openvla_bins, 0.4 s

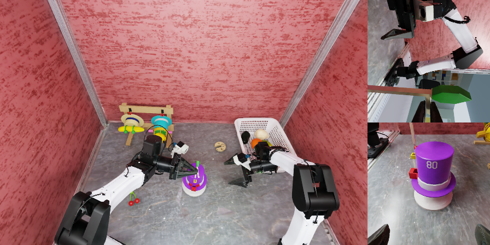R 205 227 836, -94 27 23, -4 -73 69, 90. L 39 185 702, 98 22 -3, 12 -67 -74, 4. Camera 888, 2 -69 -72

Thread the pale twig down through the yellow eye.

128 128 128 128 128 128 255 128 129 129 128 128 128 0
